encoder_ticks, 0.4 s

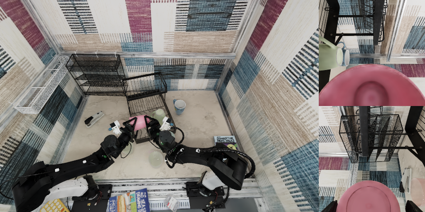R joints 54 83 34 50 21 89, 302 2 225, 84 54 -1, -1 -1 -100, 74. L joints -48 68 24 44 -19 -90, 289 62 229, 86 -50 -1, 2 0 100, 77. Camera -116 -62 882, 63 -1 -78, -3 -100 -1
2664,2997,2431,2615,2285,3058,74,1499,2818,2323,2545,1837,1028,77

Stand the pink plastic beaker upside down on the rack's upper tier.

2664,2999,2445,2614,2282,3059,26,1503,2816,2319,2554,1845,1029,35
